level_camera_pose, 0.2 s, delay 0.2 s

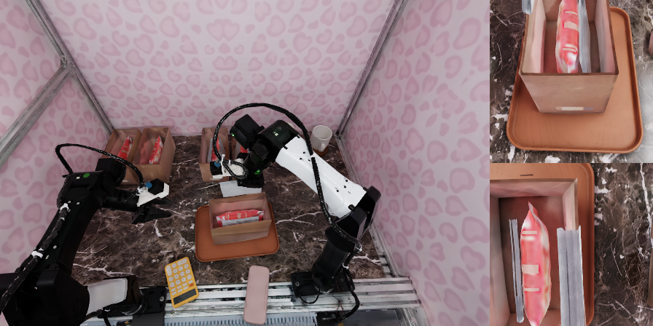R -6 611 394, -34 94 8, -12 -13 98, 6. L -228 649 324, 78 62 11, 14 0 -99, 40. Camera 881, 1 79 61, 100 -1 0
R498653349466594508488487598006 L443662331578562511514500401040

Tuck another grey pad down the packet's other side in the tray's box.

R496653347463593503484490598002 L443662331578562511514500401041
